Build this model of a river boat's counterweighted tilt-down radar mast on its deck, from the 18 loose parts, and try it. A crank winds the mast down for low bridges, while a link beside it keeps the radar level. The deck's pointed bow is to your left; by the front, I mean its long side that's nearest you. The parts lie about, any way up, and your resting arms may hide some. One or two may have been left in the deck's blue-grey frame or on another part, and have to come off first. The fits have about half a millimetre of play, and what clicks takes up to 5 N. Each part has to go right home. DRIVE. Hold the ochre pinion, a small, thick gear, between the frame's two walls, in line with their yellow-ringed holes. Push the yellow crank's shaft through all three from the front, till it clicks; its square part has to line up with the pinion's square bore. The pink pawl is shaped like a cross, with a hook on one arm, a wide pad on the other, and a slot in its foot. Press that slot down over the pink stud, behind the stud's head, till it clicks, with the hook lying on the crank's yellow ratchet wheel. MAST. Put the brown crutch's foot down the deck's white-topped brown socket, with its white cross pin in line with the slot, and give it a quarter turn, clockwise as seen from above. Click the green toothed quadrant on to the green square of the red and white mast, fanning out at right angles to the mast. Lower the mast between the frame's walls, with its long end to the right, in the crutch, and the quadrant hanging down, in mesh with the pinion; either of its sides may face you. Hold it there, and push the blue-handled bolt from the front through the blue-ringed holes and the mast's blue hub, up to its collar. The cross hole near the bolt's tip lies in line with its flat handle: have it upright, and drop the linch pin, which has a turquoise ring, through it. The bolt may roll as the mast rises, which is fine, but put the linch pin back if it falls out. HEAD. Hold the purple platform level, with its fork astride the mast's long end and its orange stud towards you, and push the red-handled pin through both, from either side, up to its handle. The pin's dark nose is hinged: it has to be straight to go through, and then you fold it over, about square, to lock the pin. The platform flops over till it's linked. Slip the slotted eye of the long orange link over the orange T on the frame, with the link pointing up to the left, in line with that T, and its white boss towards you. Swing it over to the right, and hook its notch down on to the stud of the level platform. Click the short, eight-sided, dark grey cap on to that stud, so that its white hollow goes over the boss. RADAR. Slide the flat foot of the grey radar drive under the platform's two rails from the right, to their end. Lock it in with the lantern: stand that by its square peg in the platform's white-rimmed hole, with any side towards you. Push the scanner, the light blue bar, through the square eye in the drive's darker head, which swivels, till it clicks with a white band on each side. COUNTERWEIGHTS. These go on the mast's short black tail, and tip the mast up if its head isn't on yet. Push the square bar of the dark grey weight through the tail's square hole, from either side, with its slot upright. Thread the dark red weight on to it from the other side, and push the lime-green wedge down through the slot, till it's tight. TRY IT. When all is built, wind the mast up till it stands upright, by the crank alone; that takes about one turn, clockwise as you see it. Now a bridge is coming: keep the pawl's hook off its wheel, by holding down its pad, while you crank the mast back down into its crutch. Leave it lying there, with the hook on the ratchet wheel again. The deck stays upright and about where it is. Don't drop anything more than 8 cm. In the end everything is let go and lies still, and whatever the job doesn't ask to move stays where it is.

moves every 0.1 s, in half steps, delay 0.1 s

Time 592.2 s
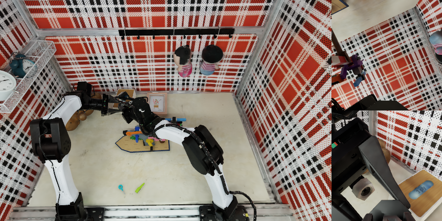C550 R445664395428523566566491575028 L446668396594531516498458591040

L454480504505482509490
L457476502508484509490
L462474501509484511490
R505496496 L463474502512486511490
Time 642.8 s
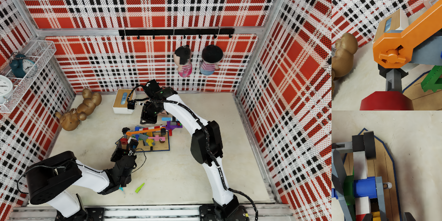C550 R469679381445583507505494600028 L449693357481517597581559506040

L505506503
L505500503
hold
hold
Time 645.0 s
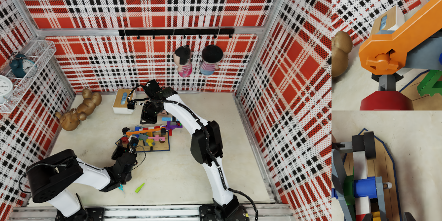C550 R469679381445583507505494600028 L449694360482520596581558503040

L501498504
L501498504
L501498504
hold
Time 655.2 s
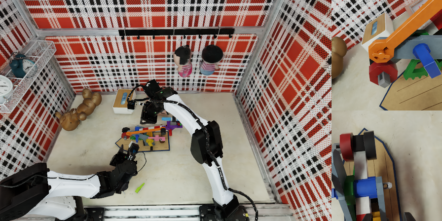C550 R469679381445583507505494600028 L454688348492524597582557493032

L486514467488508510500
L488516466488510510500
L486518467486510512500
L486516467486510509500
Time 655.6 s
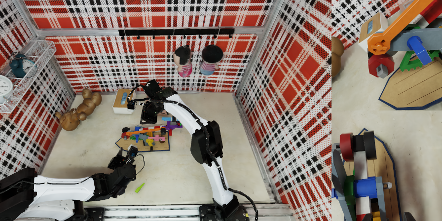C550 R469679381445583507505494600028 L454687344496527596581557488032

L489518468485510510500
L489518468485510510500
L489518468485510510500
L489514468485510507500
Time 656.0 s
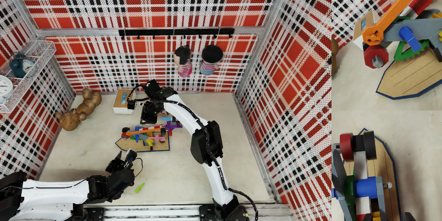C550 R469679381445583507505494600028 L453688339500531595579558481032

L490510466484510506500
L493508467483512504500
L493506467483510504500
L494506468483510504500
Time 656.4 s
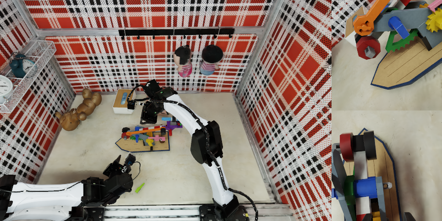C550 R469679381445583507505494600028 L453689334506537593577557472032

L494506468481510503500
L494508468481510503500
L494506468480508501500
L494506468478508502500
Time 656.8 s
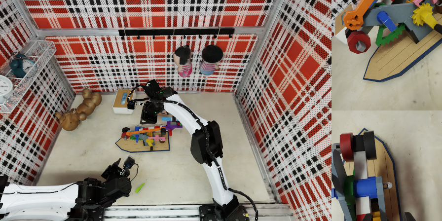C550 R469679381445583507505494600028 L454689330511543590576554465032

L494508468478506502500
L494508468477506501500
L494510468476506502500
L494510468476506502500
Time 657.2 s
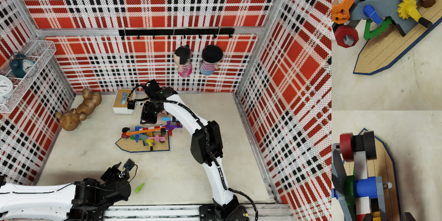C550 R469679381445583507505494600028 L455690325515552584575549456032

L496512467474504500500
L496514467474504500500
L494514468473502502500
L494516468473502502500
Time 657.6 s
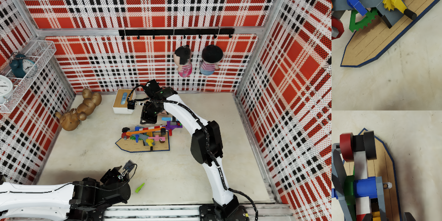C550 R469679381445583507505494600028 L456691321519560578575542450032

L496516467473502502500
L496520467473500502500
L497520468473500502500
L496520470473500502500
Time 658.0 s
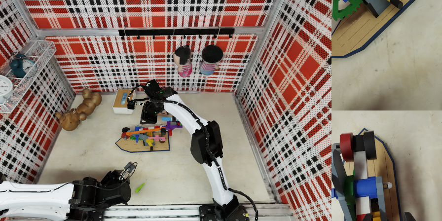C550 R469679381445583507505494600028 L457693318520567571576536445032

L497520471473498502500
L497520471473498502500
L497522471471498503500
L497522471472498500500
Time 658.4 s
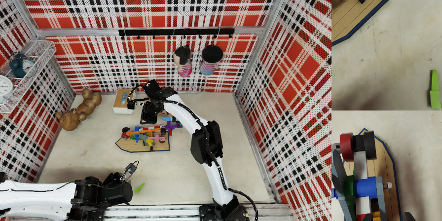C550 R469679381445583507505494600028 L458696313521576562576527441032

L497522471472498500500
L498520473472496500500
L500520474473494502500
L501518476473494502500
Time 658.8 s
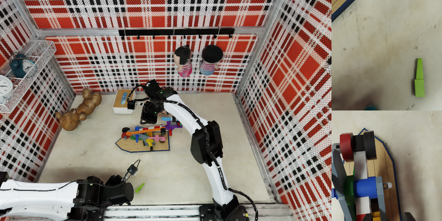C550 R469679381445583507505494600028 L460699310522582553577519439032

L501518476473496502500
L502518477473496499500
L505518478475496498500
L509516480475494498500
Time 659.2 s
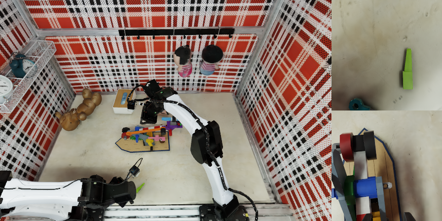C550 R469679381445583507505494600028 L461703307521588543578511438032

L512514483476494496500
L513512484478494495500
L514508488482496494500
L511504491485498494500
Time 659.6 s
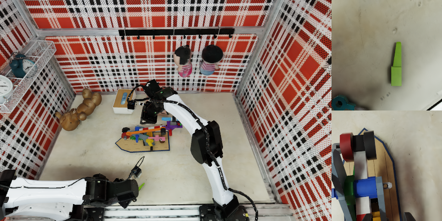C550 R469679381445583507505494600028 L463705304522591535579504439032

L506502495490498498500
L502498496493498498500
L497498497
L496496498
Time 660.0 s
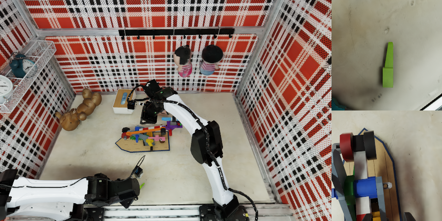C550 R469679381445583507505494600028 L465706304524591533580501440032

L494496499
L494496499
L494496499
L494496499
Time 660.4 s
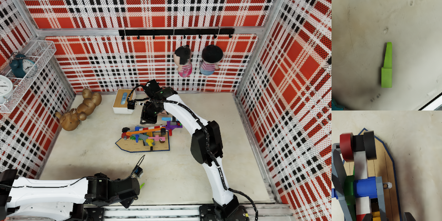C550 R469679381445583507505494600028 L465706304524592532580500440032

L494498499
L494498499
hold
hold
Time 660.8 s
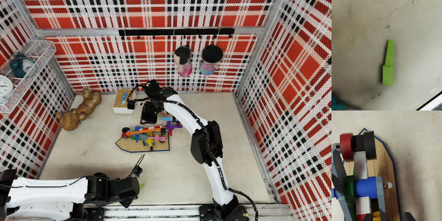C550 R469679381445583507505494600028 L464706304523592531580500440032

hold
hold
hold
L519506507502502493500
L537510513504502486500
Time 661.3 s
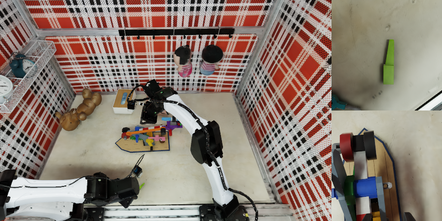C550 R469679381445583507505494600028 L464706304523592531580500440032

L538530518504502489500
L528552518502504496500
L513564515500504503500
L507562512501506504500
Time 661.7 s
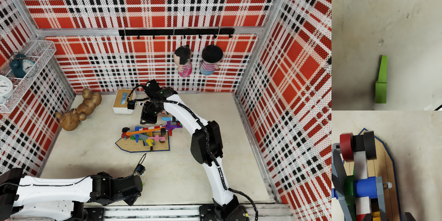C550 R469679381445583507505494600028 L468710307525591532581498442032

L506552511501506504500
L504546507501506504500
L497538505501504504500
L494534502499504506500
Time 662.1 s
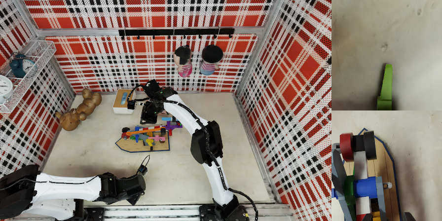C550 R469679381445583507505494600028 L469716309523592532581500441032

L493526501501504504500
L493522498501504504500
L492518496500506503500
L492518496500504503500
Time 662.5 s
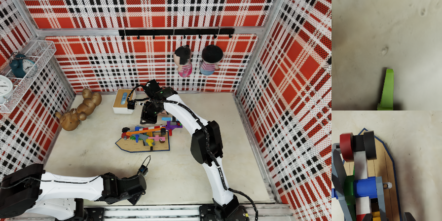C550 R469679381445583507505494600028 L469717309523592532581500441032

L491518495499504506500
L491516495499504506500
L492514496
L495508497
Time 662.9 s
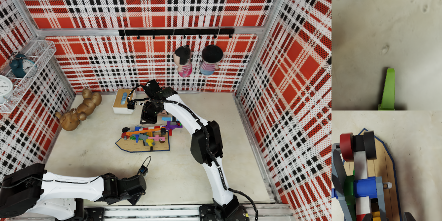C550 R469679381445583507505494600028 L468719309523592532581501441032

L499504498
hold
L500500500500500500468
L499500498500500500468
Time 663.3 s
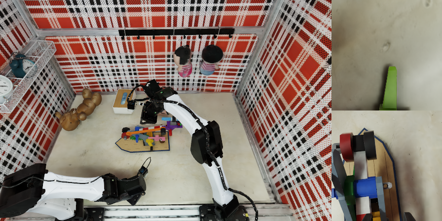C550 R469679381445583507505494600028 L468719309522592532580501440013

L497502500500500500488
L499500498500500500489
L497500500500500500489
L497500500500500500489
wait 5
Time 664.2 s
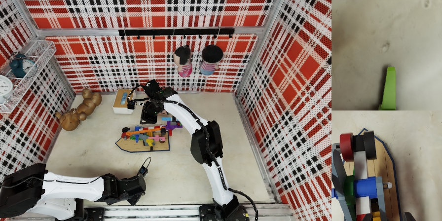C550 R469679381445583507505494600028 L468719309523592532580501440012

R499494496503500500500 L499494498
R498490491506500501500 L499486498
R497482487510502500500 L497478497
R498470486515504503500 L502470499
R494454484522504505500 L507462499
R493448485525504508500 L514456501
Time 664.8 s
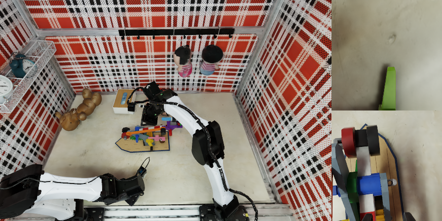C550 R470679378446583509505492600028 L466718308520593531580503440012

R492450491526506507500 L514454504
R494458492526508507500 L511456507
R495462491526510507500 L504460507499498498490
R494464489526510507500 L499464508497500500490
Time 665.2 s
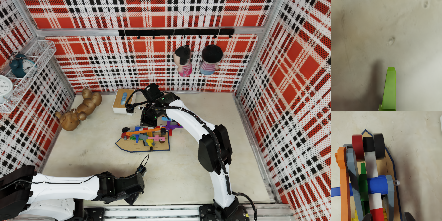C550 R470675375445581518507483598028 L466714308521593531580502440012

R495460491528510508500 L493466511494498499490
R494458492529512510500 L489468512494498499490
R496460493529514510500 L489468512493498501490
R496460493530514511500 L491468510492500499490
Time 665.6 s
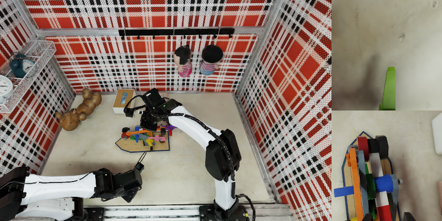C550 R470673371444579527509474596028 L463711309519594529581502441012

R499460493529514513500 L491468510492500499490
R499462493529516513500 L488468507490498498490
R501462494528516515500 L487468506490498498490
R499462493528516515500 L487466506490498498490
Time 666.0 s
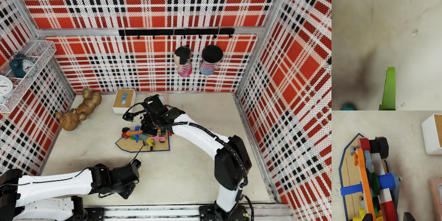C550 R471671368444574537514465592028 L460709311517595525582501442012

R502464493527518517500 L488466505489498496490
R502462493528518518500 L487464503489498496490
R505462493528520518500 L486464502486498496490
R505462493528520521500 L483464501486496496490
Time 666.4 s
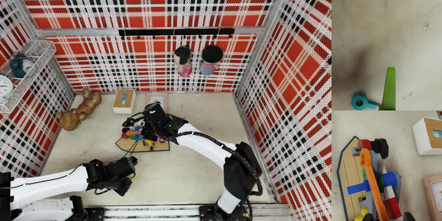C550 R473670363443567547521456587029 L456706311516597519583497445012

R506464495526522522500 L483462498485496494490
R508466494526522522500 L483462496486496493490
R508466494525524524500 L485462494486496493490
R509466492526524525500 L485462494486496493490
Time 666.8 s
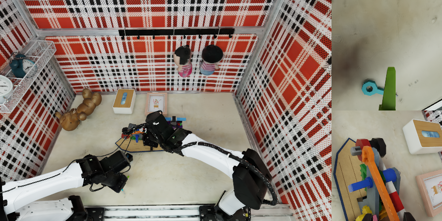C550 R474670360443561556528450582029 L452703311516598514585493448012

R511466494525526526500 L485462494485496492490
R512468493524528529500 L485462492485496492490
R512470495523530531500 L487460490487496490490
R513474494521532532500 L487460487487496490490
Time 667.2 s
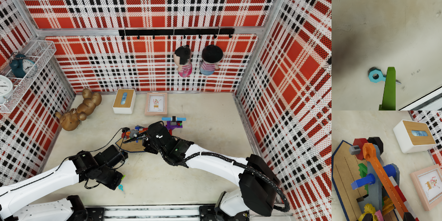C550 R476671356445552565537446575029 L448699311518598508587488452012

R513476497521534532500 L488460489485494489490
R512478498520536533500 L490460488485494489490
R507480502518536532500 L491460486487494487490
R505482503516536531500 L493460485487494487490
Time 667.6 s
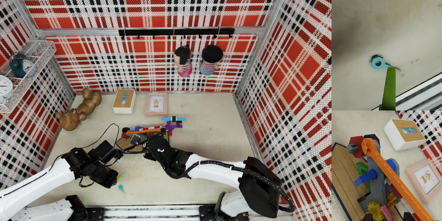C550 R478674352449542575551444566029 L445695310521598501589481458012

R501490507513534528500 L493458485488492486490
R498504507509534524500 L494458484487492487490
R495512507508530519500 L494458484488492486490
R494510508507528518500 L497458484487492485490
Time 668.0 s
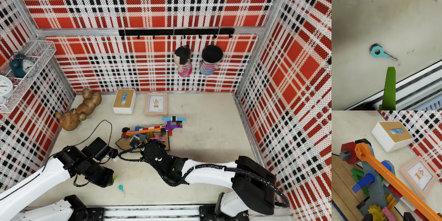C550 R476675351456535582562446557029 L443691308526597497590475464012

R494510508507526518500 L497458484487492485490
R494510508507526515500 L499458483487492485490
R489508506506522513500 L502458483489492483490
R487504506506522513500 L502458483489490483490
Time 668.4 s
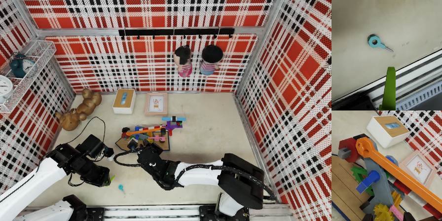C550 R475680351461534586567447552029 L441688307530595494591469471012

R484498508507520515500 L502456483490490482490
R481494508507518515500 L503454485490490482490
R481494508507518515500 L504454483489490481490
R481496508506518513500 L507454484489488481490
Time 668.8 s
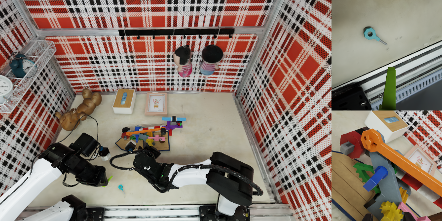C550 R473684351467534588570446547029 L440684305537592491590462479012

R480496507507516512500 L507454484489488481490
R481500505507516512500 L509454482489488481490
R484502506506514511500 L510452484491488479490
R481502505506514511500 L511452485489486478490
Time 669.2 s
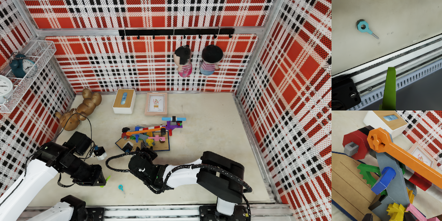C550 R470687351470533589572446544029 L440680303543590490589456487012

R481500505506514511500 L511452488489486478490
R480502504508514509500 L512452490491486476490
R483504504508514509500 L514452491492486478490
R483506504506514508500 L516450492492486478490
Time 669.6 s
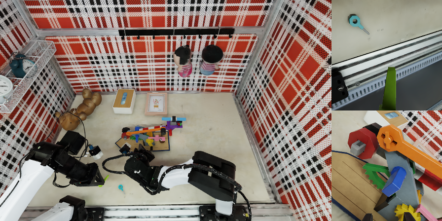C550 R467690351473533590573445542029 L440675303551585490585448498012

R483506504506514508500 L516450497495486478490
R483506504506512508500 L517452502495484478490
R484508503505512506500 L516454507496484477490
R484512503505512506500 L517454512499484477490
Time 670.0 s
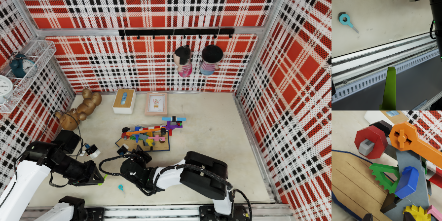C550 R465693352475532591573445539029 L441671303558581493581442505012

R483510504505512506500 L517454514499484477490
R484514503505512503500 L517454514501484479490
R487514503505512503500 L516454516501484479490
R488514502506510501500 L516454516498484478490
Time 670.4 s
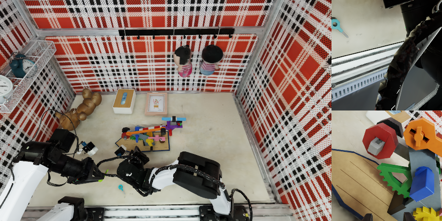C550 R462696352477532592574445538029 L442667306564577498577436510012

R491512502504510502500 L515454518498484478490
R494508502504508502500 L514454520498484478490
R497502503504508502500 L514456520495484478490
R500500503504508502500 L512456521495482478490
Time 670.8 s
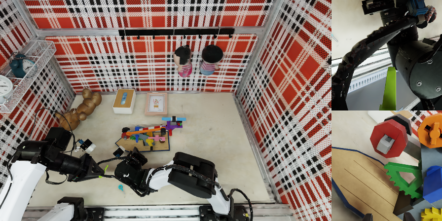C550 R461698352478532592574444537029 L442664309569572503571432515012

R500498503505508503500 L512456521495482478490
R501498502505508503500 L512454521495482478490
R501500502504508502500 L511454522494482477490
R501498502505508503500 L512454524494484477490
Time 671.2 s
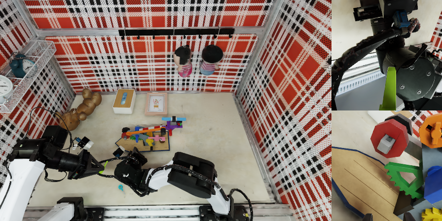C550 R461698352479532592574444537029 L443661311573568506566428521012

R500498500504506502500 L510454525491482476490
L512454524491484476490
R498494501 L509454526491482476490
R498494501 L509456526490482475490
